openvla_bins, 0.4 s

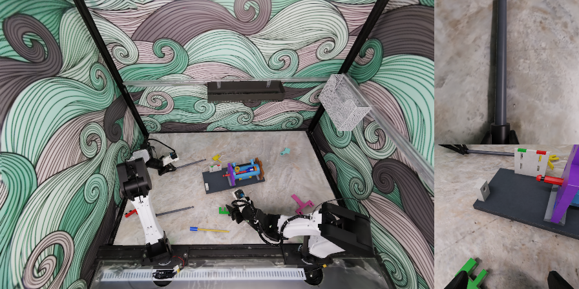R 79 279 842, -52 -22 82, 82 -41 41, 69. L -262 144 1045, 61 31 73, 35 72 -60, 15. Camera 905, -2 -64 -77

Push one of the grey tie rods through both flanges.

128 128 128 128 128 128 189 130 114 109 128 128 129 0
